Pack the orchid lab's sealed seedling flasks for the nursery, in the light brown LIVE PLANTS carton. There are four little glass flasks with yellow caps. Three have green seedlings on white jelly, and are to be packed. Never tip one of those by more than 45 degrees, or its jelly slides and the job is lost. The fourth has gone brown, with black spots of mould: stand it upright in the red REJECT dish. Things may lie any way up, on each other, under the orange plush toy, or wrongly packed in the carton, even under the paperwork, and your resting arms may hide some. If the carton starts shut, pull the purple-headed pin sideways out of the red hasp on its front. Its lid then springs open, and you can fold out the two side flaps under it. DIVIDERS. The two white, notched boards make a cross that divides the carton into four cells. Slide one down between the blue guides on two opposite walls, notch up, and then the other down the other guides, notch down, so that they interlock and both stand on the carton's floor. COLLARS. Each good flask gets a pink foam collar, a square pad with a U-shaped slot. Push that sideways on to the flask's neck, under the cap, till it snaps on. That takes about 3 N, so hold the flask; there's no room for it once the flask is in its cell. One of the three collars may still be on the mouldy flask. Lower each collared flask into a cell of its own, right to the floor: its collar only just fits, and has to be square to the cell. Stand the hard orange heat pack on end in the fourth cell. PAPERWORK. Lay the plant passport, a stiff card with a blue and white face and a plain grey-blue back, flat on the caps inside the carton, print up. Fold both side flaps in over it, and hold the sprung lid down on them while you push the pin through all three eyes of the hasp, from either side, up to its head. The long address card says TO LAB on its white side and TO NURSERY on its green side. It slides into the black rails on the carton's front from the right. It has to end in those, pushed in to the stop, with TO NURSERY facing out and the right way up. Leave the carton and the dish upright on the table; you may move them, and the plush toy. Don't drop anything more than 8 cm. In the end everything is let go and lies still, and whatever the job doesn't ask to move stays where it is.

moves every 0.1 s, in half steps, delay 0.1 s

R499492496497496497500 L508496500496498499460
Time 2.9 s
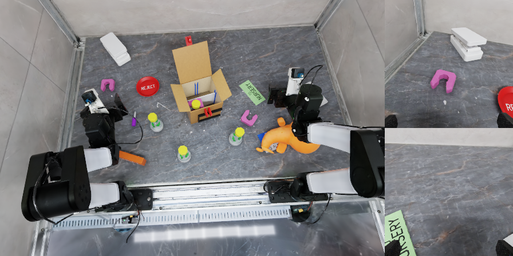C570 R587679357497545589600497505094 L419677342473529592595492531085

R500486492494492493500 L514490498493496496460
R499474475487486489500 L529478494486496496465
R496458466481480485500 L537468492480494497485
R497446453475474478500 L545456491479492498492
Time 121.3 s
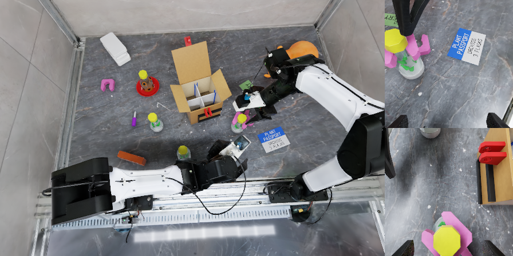C570 R546669322445582482468499595068 L539677292562560551566496425073

hold
hold
hold
R496522501
R494544502
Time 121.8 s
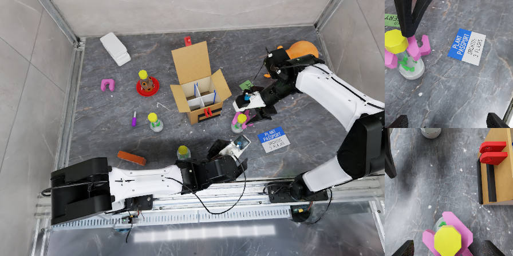C570 R546670322445582482468500595068 L539677292562560551566496425073

R494548502
R494540508
R496520514507502502500
R494508516507502502500
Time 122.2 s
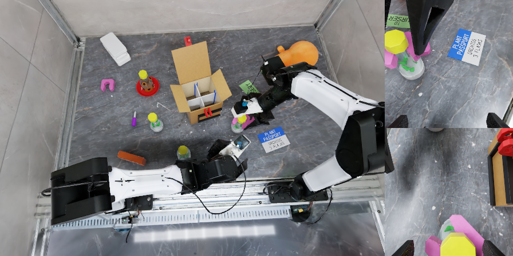C570 R546676320446582480467501594068 L539677292562560551566496425073

R496502516
R498500513
R497500511
R497500511
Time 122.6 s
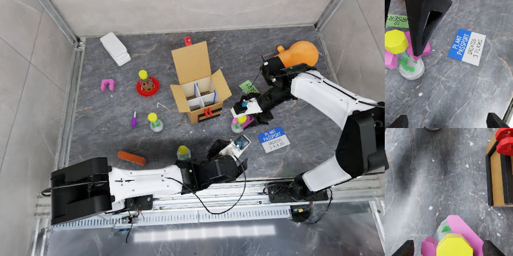C570 R545677320445582481467500594068 L539677292562560551566496425073

R498500509
R498500507
R499498504
hold
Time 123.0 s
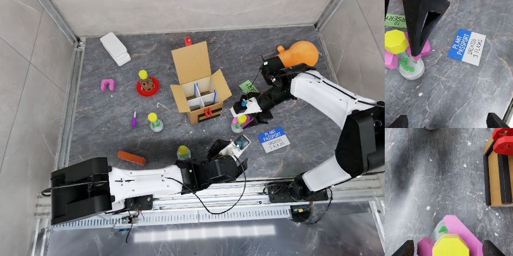C570 R545677321445582482467499595068 L539677292562560551566496425073

hold
hold
R501498502500500500460
R501498502500500500460
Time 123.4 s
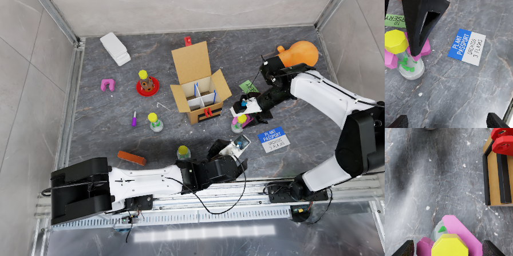C570 R545677321445582482468499595040 L539677292562560551566496425073

R501498502500500500460
R501498502500500500470
R501498502500500500471
R501498502500500500471
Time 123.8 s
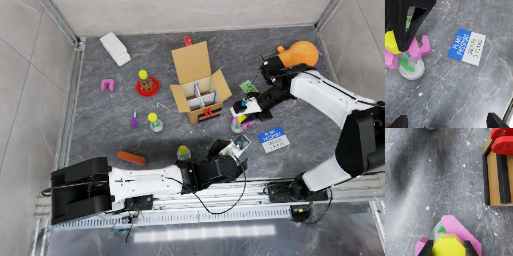C570 R545677321445582482468499595031 L539677292562560551566496425073

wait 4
R501476498
R500454494
R494428485
R489410476500502500490
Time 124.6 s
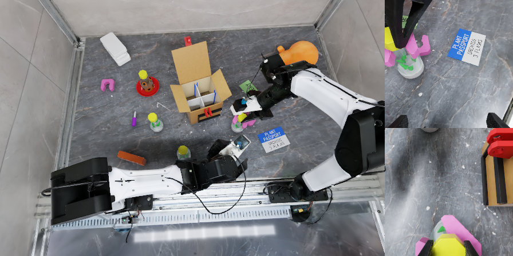C570 R545673322445582481468500595031 L539677292562560551566496425073

R473398456499506498490
R460390439498510499490
R451388454497518497490
R453390480496528495490
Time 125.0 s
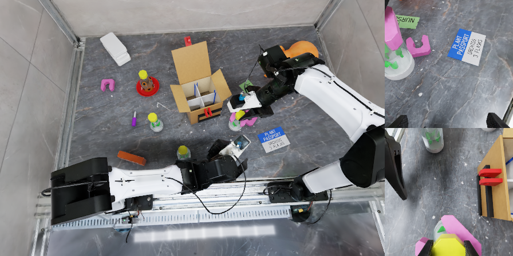C570 R537656316445582483470500595031 L539677292562560551566496425073

R454400515496536493490
R457410531496540493490
R457416537493542491490
R455420540491542492490
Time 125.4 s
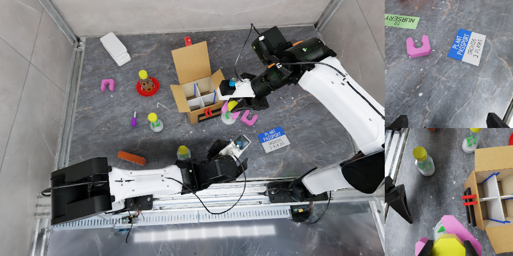C570 R528639321444583492486500599031 L539677292562560551566496425073

R452412545495544495490
R448404550499544498490
R437424564504550501490
R428448575505554505490
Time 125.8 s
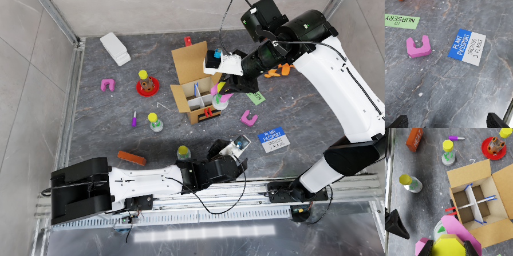C570 R519625328443582502503499600030 L539677292562560551566496425073

R418490584503560503490
R406508600508566506490
R407522603510560507490
R413522602516554512490
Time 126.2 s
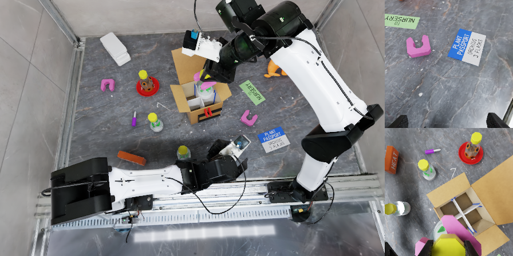C570 R506629337448584513528502596030 L539677292562560551566496425073

R454524594518542513490
R489526584520532513490
R500536560516518512490
R501528541514510513490
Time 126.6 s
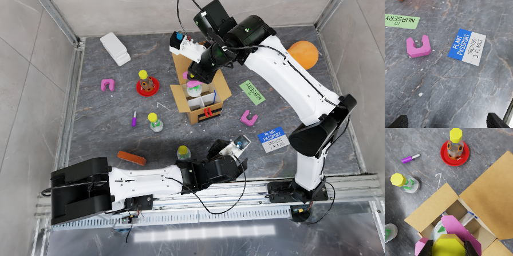C570 R502645344453587517541504591030 L539677292562560551566496425073

R495490533519506515490
R489462526524504518490
R488442524524504520490
R490440522524504518490
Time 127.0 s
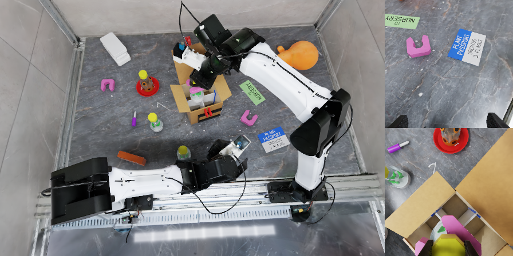C570 R502652346454587517543505590030 L539677292562560551566496425073

R491440519521504517490
R493444519519504515490
R494446516519502515490
R496446516518502513490
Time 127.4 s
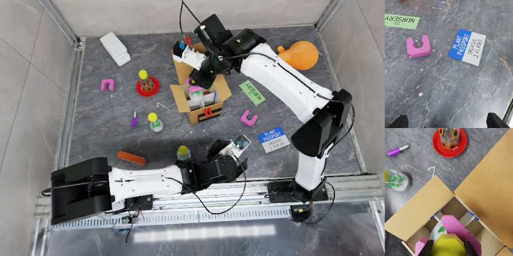C570 R502651346453586519543504590030 L539677292562560551566496425073

R496450516518502513490
R494460516513502511490
R496482514508502506490
R499502511
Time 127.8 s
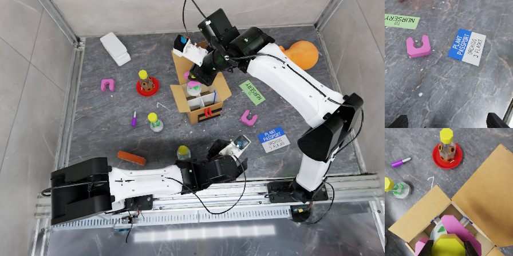C570 R501644348447581525543500590030 L539677292562560551566496425073

R500508508
R501510504
R501510502
R499510502
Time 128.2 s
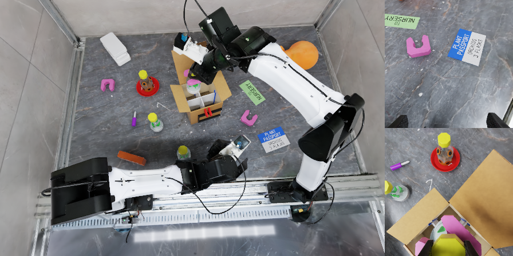C570 R501644348448581526543500590030 L539677292562560551566496425073

R499510502
R498510501
R498510501
R498510501
R498508501
R498508501
R498506501
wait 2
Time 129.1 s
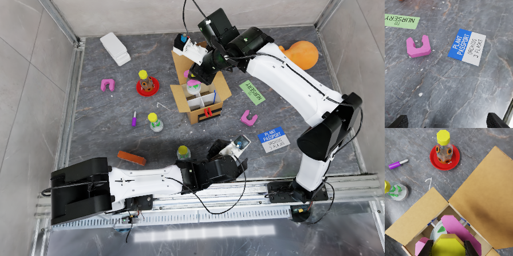C570 R501645349448582525543500590030 L539677292562560551566496425073

R500496500
R500496500
R500496500
R500496500
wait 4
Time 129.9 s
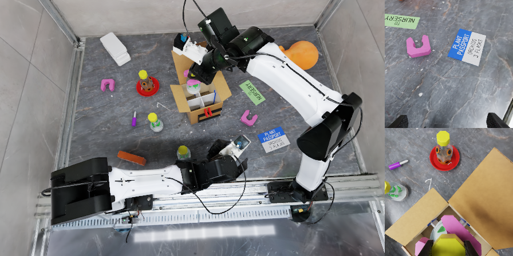C570 R501645349448582525543500590030 L539677292562560551566496425073

hold
R500506500
R500510500
R496522501
R492534502
R483540507
R474536510
R468534513
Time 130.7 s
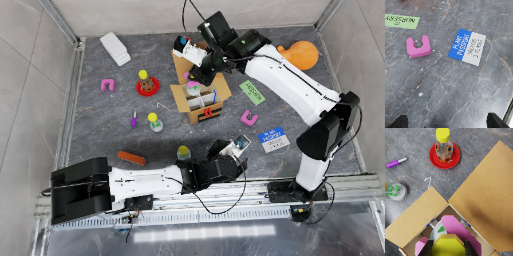C570 R500649349449582525544500590030 L539677292562560551566496425073

R470534513
R475532507
R482528501
R493532498
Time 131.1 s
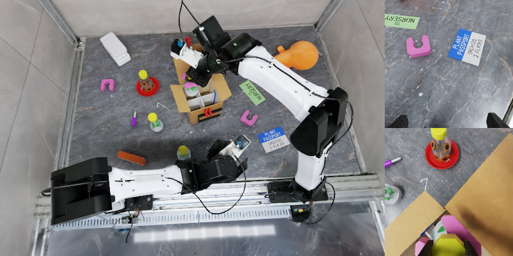C570 R498654351450583524544501590030 L539677292562560551566496425073

R499536496503500503490
R501524496
R501506496505500505490
R499490496506500507490
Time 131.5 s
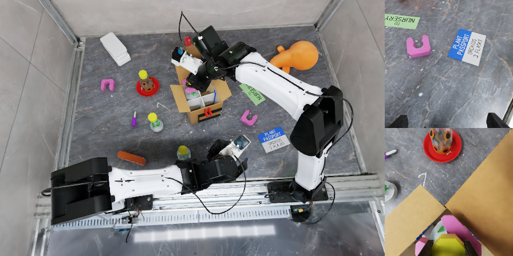C570 R499662351451584523544502590030 L539677292562560551566496425073

R499482496506500507490
R498478494505500505490
R500478494505500505490
R500478494505500505490
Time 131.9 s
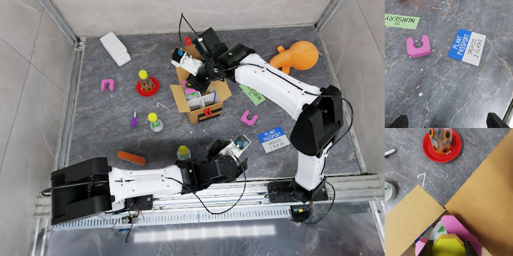C570 R498663351450584523544502590030 L539677292562560551566496425073

R500478494505500505490
R500478494505500505490
R501478496505500505490
R499484498
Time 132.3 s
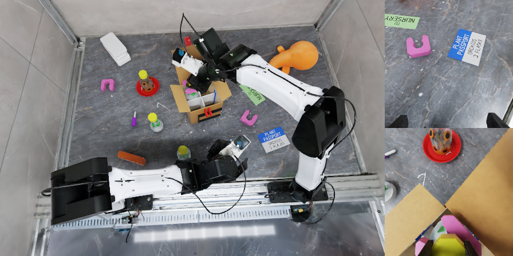C570 R499660350449582525545501589030 L539677292562560551566496425073

R498494501
R498504501
R499508498
R499510498
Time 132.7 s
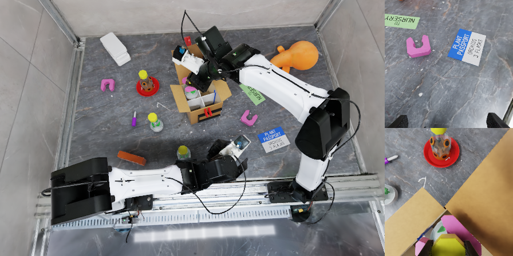C570 R499659351448581526545500589030 L539677292562560551566496425073

R499508498
R499508498
R499508498
R499508498
R499508498
R500506500
R498504501
R498504501
R498506501
R498508501
R500520500500500500490
R501530502
R499546502
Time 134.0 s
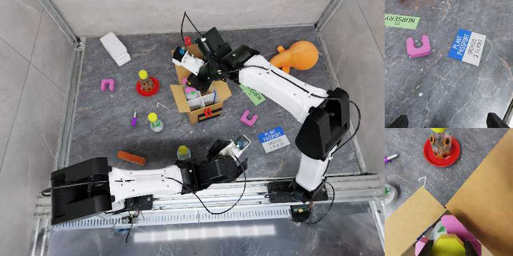C570 R499663350449582525545501589030 L539677292562560551566496425073

R495550505499500498490
R488550508
R482554509
R484558509
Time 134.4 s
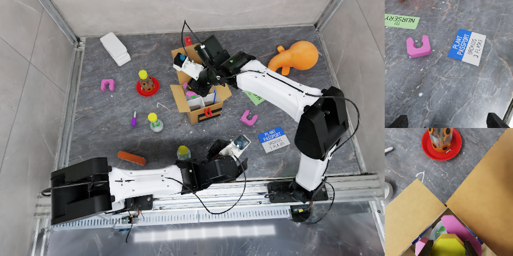C570 R498668350449582525545500590030 L539677292562560551566496425073

R489556505
R498550507
R504544505498502499490
R504534505
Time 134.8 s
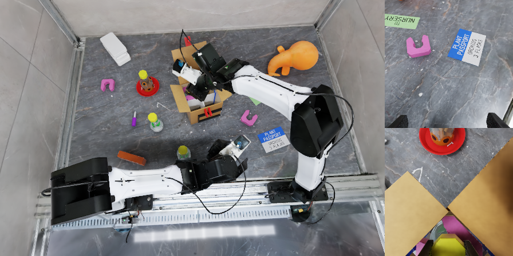C570 R498674350449583525544500590030 L539677292562560551566496425073

R504530505
R504524505
R505524503
R507514502498500499490
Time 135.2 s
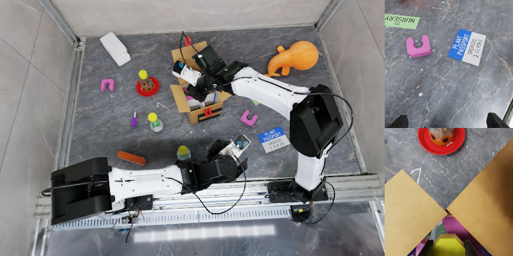C570 R497675350449582526544500590030 L539677292562560551566496425073

R507504502498500501490
R506504500
R504504499
R504504499
R504504499
R504504499
R504504499
R503504497
R503504497
R503504497
R503504497
R503504497
R503504497
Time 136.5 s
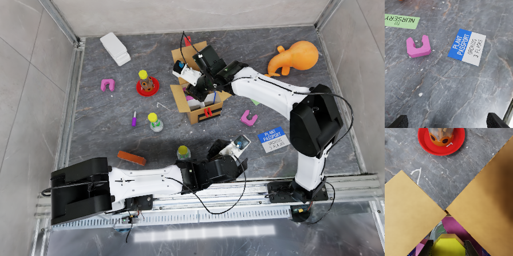C570 R497675350448582526544500590030 L539677292562560551566496425073

R503504497
R501504498
R501504498
R501504498
R501504498499500498514 L485496506496498501517
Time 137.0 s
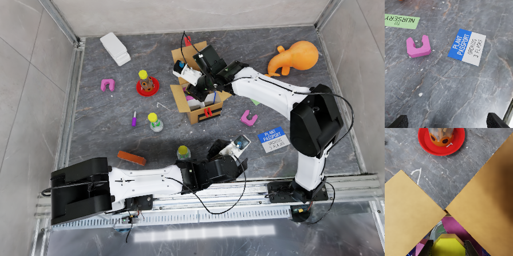C570 R498675350448581525544500590030 L539677292562560551566496425073

R501504498499500498507 L472492512493496504517
R503488495499500496506 L443480525488492508508
R503464497 L419464536484490509500
R506436500 L403452540480490512500
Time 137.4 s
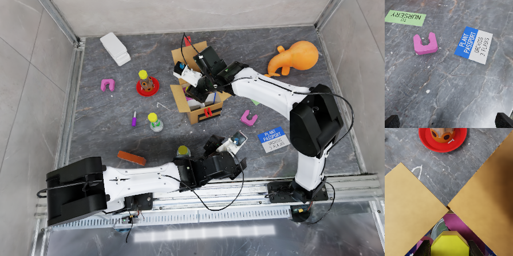C570 R498676349449583524544502590038 L533674296558562552569495428090

R510412506502502499500 L396454538479490514500
R533404513504510501500 L391456535476492517500
R559410517504516501500 L387458534474492518500
R563428515504516501500 L385456535474492518500
